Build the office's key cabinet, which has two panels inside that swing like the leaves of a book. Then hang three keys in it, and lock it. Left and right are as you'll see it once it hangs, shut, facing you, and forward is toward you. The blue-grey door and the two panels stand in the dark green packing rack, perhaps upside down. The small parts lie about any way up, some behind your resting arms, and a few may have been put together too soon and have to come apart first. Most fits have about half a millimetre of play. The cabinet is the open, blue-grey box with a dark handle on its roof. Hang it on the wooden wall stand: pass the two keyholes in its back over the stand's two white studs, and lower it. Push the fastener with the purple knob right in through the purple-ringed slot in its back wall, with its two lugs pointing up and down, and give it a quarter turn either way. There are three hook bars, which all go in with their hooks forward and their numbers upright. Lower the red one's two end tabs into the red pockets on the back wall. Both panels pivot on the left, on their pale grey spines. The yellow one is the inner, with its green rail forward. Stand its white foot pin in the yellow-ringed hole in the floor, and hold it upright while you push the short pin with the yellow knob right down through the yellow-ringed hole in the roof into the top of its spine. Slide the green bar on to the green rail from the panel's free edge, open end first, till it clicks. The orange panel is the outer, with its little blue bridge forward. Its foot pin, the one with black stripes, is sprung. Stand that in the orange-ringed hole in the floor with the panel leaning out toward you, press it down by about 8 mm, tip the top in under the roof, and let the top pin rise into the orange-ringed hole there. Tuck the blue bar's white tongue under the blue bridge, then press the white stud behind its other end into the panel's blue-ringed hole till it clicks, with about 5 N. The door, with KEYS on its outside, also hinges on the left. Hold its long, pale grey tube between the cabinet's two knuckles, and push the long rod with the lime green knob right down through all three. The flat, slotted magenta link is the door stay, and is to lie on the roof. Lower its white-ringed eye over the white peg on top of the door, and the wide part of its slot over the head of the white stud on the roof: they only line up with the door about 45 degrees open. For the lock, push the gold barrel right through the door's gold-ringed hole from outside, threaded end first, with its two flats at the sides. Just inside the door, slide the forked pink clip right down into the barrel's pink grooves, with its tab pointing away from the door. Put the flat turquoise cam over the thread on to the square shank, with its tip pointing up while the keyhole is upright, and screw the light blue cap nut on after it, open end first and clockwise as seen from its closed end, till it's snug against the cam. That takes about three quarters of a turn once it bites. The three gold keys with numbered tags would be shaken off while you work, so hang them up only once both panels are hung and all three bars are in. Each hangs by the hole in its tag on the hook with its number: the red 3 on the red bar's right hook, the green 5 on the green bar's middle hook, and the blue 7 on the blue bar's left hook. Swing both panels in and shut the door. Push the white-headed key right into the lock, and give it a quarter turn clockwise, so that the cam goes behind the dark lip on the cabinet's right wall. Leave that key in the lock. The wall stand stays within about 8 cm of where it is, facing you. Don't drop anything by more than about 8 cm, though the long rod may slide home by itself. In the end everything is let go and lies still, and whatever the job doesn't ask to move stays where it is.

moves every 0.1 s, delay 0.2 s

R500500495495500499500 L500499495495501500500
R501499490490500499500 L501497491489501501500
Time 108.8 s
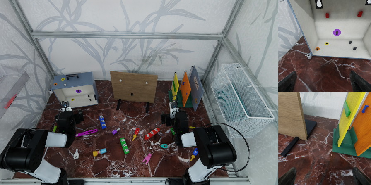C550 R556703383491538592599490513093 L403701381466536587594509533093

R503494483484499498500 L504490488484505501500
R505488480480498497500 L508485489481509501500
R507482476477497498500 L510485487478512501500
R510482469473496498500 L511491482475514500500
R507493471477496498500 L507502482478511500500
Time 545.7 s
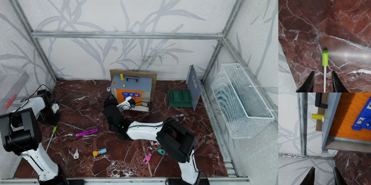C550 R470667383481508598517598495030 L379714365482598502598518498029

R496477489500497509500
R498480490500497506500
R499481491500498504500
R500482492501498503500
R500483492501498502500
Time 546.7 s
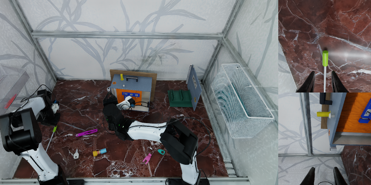C550 R469660380477505597507600496030 L379714365482598502598518498029

R500505500
R500504500
R500504500
R500503500
R500503500
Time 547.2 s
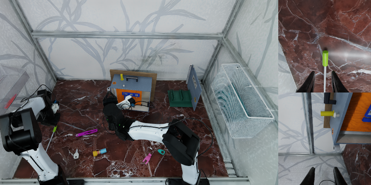C550 R469660380477506597507600496030 L379714365482598502598518498029

R500503500
R500503500
R500503500
R500503500
R500503500
R500502500
R500502500
R500502500
R500502500
R500502500
R500502500
R500502500 L499507500500501496500
R500502500 L498514499500502493500
R500502500 L498520499499503490500
L498524498499502490500
L499523498499502491500
L501517500500502493500
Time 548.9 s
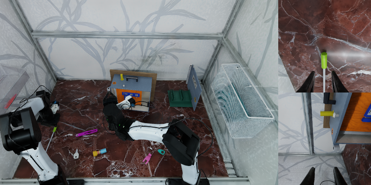C550 R469660380477506597507600496030 L378718364489599501599511497029

L501515499500502494500
L501516498499502494500
L500516496499501494500
L501517496498501494500
L501516496499501494500
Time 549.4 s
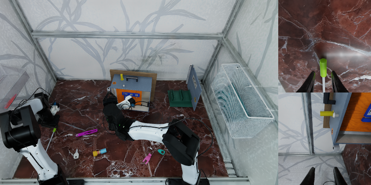C550 R469660380477506597508600496030 L378721365495600502600505496029

L501513496499501495500
L501510496499501496500
L501508496498501497500
L502508495498501497500
L501508495498500498500
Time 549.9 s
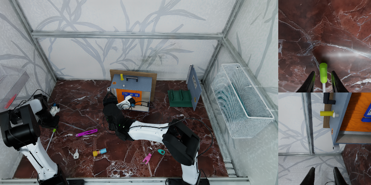C550 R469660380477506597508600496030 L378723366498600503600503495029

L501507496
L501507496
L501505496
L501503497
hold
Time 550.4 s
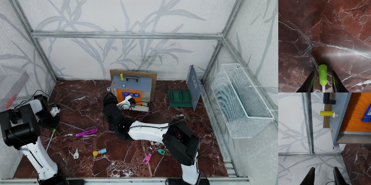C550 R469660380477506597508600496030 L378725365499600502600501495029

hold
L500500500500500500471
L500500500500500500471
L500500500500500500490
L500500500500500500489
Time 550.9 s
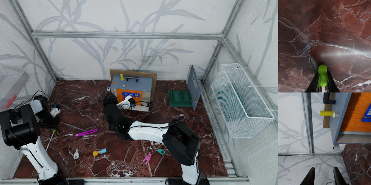C550 R469660380477506597508600496030 L378725365499600501600501495012

L500500500500500500489
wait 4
L501493498499499501490
L502487497498498501490
L511475496498498506490
L519463497499497511490
L528449513507499511490
L534442525514501507490
L533440531519501502490
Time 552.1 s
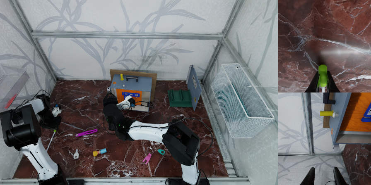C550 R469660380477506597508600496030 L385719365495600501600505494012

L532438537522500498490
L533434540525500494490
L536431541526502491490
L539430539526503489490
L541430538527504488490
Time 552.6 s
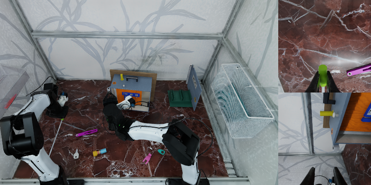C550 R469660380477506597508600496030 L398700376498597523599504490012

L541428536527505487490
L541426535528506487490
L529440527522504490490
L530438526523505490490
L533433525524506489490
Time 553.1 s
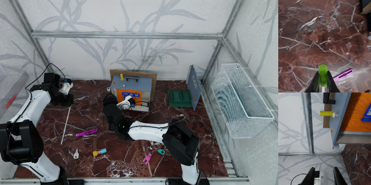C550 R469660380477506597508600496030 L412682387514588546598493482012

L539423528527508487490
L532431523524507490490
L532427522525507489490
L534425519525508489490
L540417520527510487490
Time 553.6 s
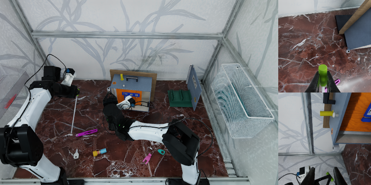C550 R469660380477506597508600496030 L422668393528576558595485473012

L532428516524509490490
L532425513525509490490
L533422511525510489490
L527430509522508491490
L532423508525510490490
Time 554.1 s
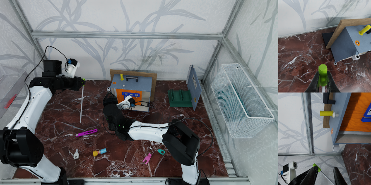C550 R469660380477506597508600496030 L433653398543561567590480461012

L534421506525512490490
L528432504522510491490
L530426503524511491490
L532426503524512490490
L537419501527514490490
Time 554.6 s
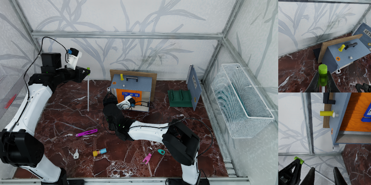C550 R469660380477506597508600496030 L443635401556543571582481447012

L530432500523511492490
L529433497523511492490
L530432494523512492490
L534423492527514491490
L527434491523511493490
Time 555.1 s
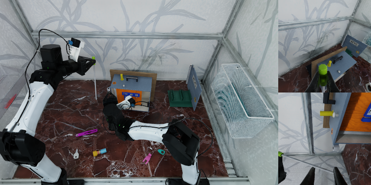C550 R469660380477506597508600496030 L453618402568524569573485433012

L523433487524509493490
L521431484525508494490
L517449486521506495490
L513468487516505496490
L507485489510503497490
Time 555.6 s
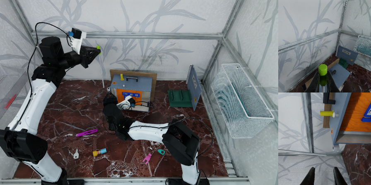C550 R469660380477506597508600496030 L462602399577506564564497423012

L504492490507502497490
L502483487508501497490
L502476485509501497490
L501472483510501497490
L501473483510501497490
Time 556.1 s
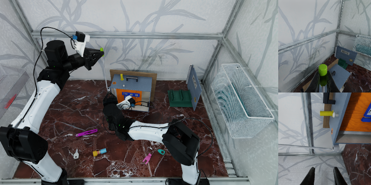C550 R469660380477506597508600496030 L463609401578507562562495422012

L502477485509501497490
L502480486508501497490
L502479487508501497490
L502479487507500498490
L502479488506500498490
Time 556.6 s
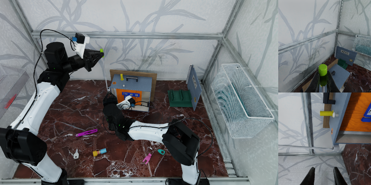C550 R469660380477506597508600496030 L463609399578505562562497422012

L502479489506500498490
L501479489506500498490
L501479489506500498490
L501479490506500498490
L501482492506500498490
L500488496504500499490
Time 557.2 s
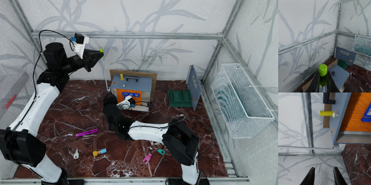C550 R469660380477506597508600496030 L463607398579503562562498421012

L500496500
L500501502
L500502502
L500502502
L500502502
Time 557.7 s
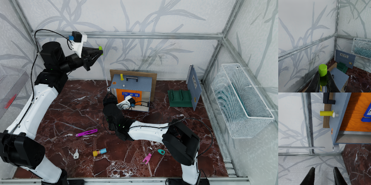C550 R469660380477506597508600496030 L463603396579500561561500421012

L500502502
L500502502
L500502502
L500502502
L500502502
L500501502
L500501502
L500501502
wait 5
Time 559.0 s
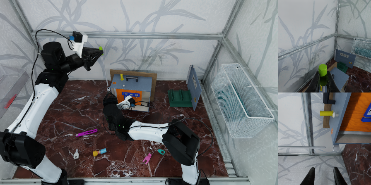C550 R469660380477506597508600496030 L464604397579500561561500421012

hold
hold
hold
hold
hold
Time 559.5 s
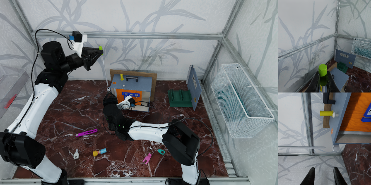C550 R469660380477506597508600496030 L463604396579500561561500421012

L499503500
L497505501
L498506501
L499509500
L499512500
L499512500
L498510499
L498507497
L498506497
L498506496
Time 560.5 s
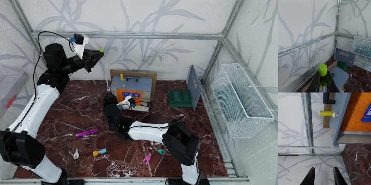C550 R469660380477506597508600496030 L464608398579501561561499421012

L498504495503500499490
L498502495503499499490
L498503494504499499490
L498503495504500499490
L498500494504500499490
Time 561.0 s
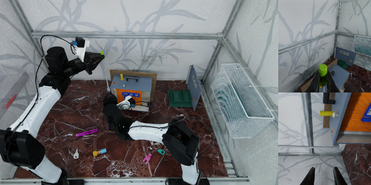C550 R469660380477506597508600496030 L464612398579502561561498421012

L498496494504500499490
L498493494504500499490
L498493494504500499490
L498493494504499499490
L498493495504499500490
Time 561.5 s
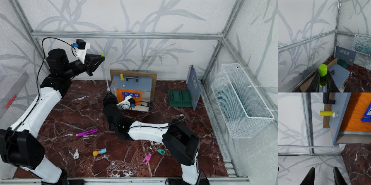C550 R469660380477506597508600496030 L464614398579502561561498421012

L498494496
L499496498
hold
hold
hold
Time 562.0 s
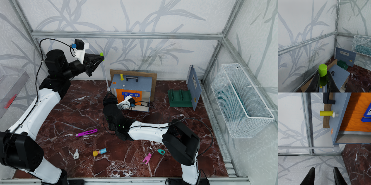C550 R469660380477506597508600496030 L463612396579500561561500421012

R507501505499500493500
R513502510499499486500
R523501514499498478500
R531497516499497474500
R540490517499497473500
R542483515500497473500
R544482513500496473500
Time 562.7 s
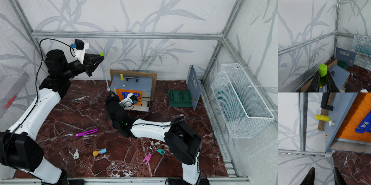C550 R475663384477514596530595493030 L463612396579499561561500421012

R544486512499495472500
R546491511498495471500
R547492510497494471500
R533494504498495479500
R533494502497494479500
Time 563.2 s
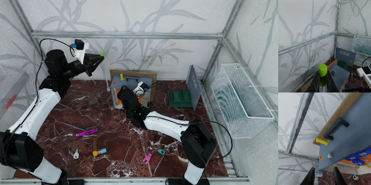C550 R492658391479522595558581494030 L463612396579499561561500421012

R537495502497494478500
R532495501497495482500
R539493502498496482500
R540494501497494481500
R534495499497494483500
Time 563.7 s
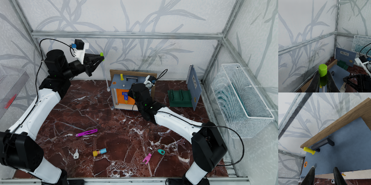C550 R505658394481531593575566493030 L463612396579499561561500421012

R539495499497494483500
R540497497496493482500
R536497496496494484500
R540498496496494483500
R540499494495493483500
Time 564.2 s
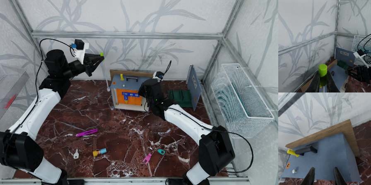C550 R519659396483540590587548495030 L463612396579499561561500421012

R538498494495493484500
R542497493495493484500
R541496492495492484500
R542494492495492485500
R543492491496492486500
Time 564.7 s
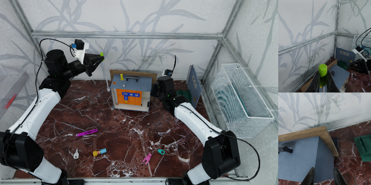C550 R535663396487552585595530497030 L464612396579499561561500421012

R542489491497492487500
R543487491497491488500
R530484492499493491500
R530484491500493492500
R533485490500493492500
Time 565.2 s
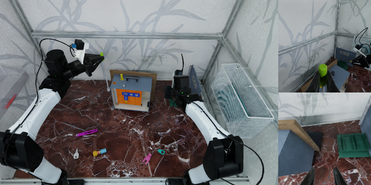C550 R554666394492562578599514499030 L464612396579499561561500421012

R539485489499493491500
R532484492500495493500
R529483491500495493500
R531485490500495493500
R539487489500495493500
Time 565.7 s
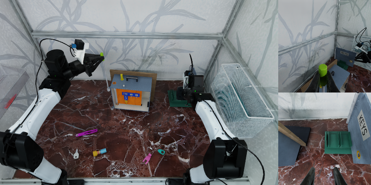C550 R567667392495567574600505503030 L464612396579499561561500421012

R533487491500497494500
R530486492501497494500
R531486493501497494500
R538489493501498494500
R533490494501500496500
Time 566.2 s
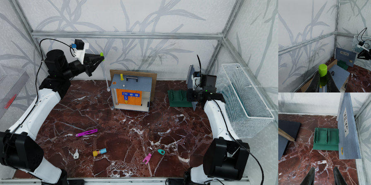C550 R581668389498570572600498505030 L464612396579499561561500421012

R528496503501501497500
R524499509502502498500
R524500513503503498500
R522495511505504499500
R514494512505502499500
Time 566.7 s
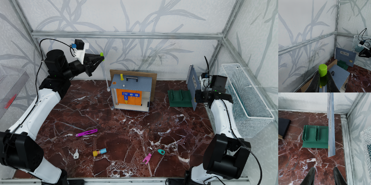C550 R593671388504572570600494501030 L464612396579499561561500421012

R506495512504500499500
R503498512503500499500
R502498511
R503496510503500500500
R502497509503500500500
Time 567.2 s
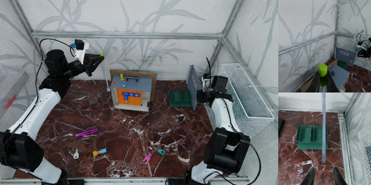C550 R596674391505572569600494500030 L464612396579499561561500421012

R501498509
R500498509
R500496508
R500496506
R500495504
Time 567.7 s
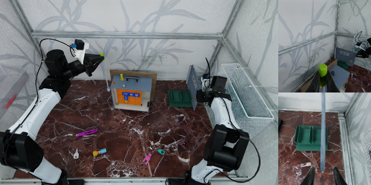C550 R596676393505571570600494500030 L464612396579500561561500421012

R500495503
R500496503
R500496503
R500496502
R500497502
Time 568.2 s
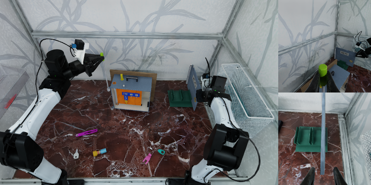C550 R597675394505571571600493500030 L464612396579500561561500421012

R500497501
R500498501
R499498501
R499498501
hold
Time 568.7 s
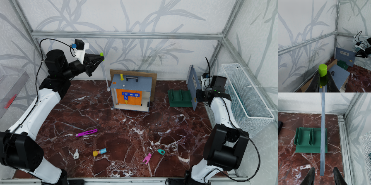C550 R597675394505570571600493500029 L464612396579500561561500421012

hold
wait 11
R500505504
R500511508
R500515512
R500515512
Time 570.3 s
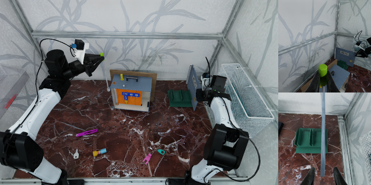C550 R596675395505570571600494500029 L464612396579500561561500421012

R500513510
R501509508
R502507507
R502508506
R502509506
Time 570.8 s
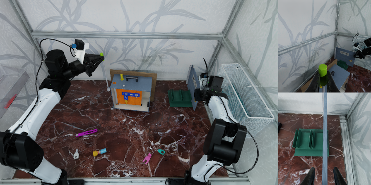C550 R596680399504570571600494500029 L464612396579500561561500421012

R502509507
R502508506
R502505504
R502502502
R502500501
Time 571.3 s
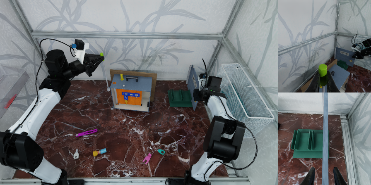C550 R596683401503570571600495501029 L464612396579500561561500421012

R502501501
R502501501
R502501500
R502501500
hold
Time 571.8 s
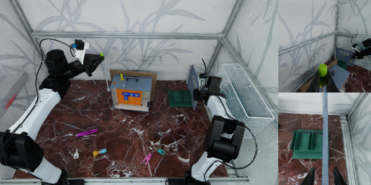C550 R596683402504570571600494500029 L464612396579500561561500421012

hold
R500501500499501500470
R500500500499501500470
R500500500499500500490
hold
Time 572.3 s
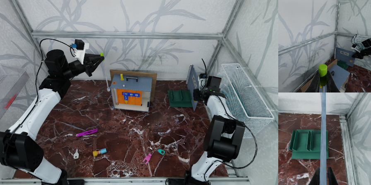C550 R597683402505570571600493499005 L464612396579500561561500421012

hold
hold
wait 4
R499494499
R499488499
R498478499
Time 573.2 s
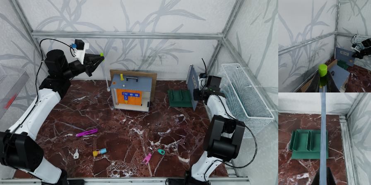C550 R597683402505571571600493499005 L464612396579500561561500421012

R497470499
R497463501
R496459502504500500496
R496461502505500500496
R496464501505500500496
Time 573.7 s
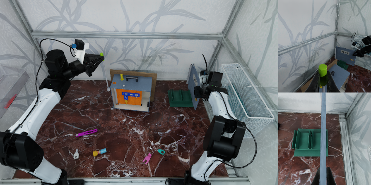C550 R596676401505573568600494499005 L464612396579500561561500421012

R498473500504500500496
R499478500504500500496
R500482502505499499496
R500484503506499499496
R500483504506499499496
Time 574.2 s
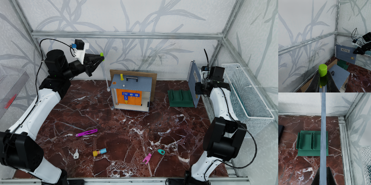C550 R595671401505574567600495499005 L464612396579500561561500421012

R500482504507499499496
R500482504507499499496
R500483504506499499496
R500484504506499499496
R500485503505499499496
R500488502504499499496
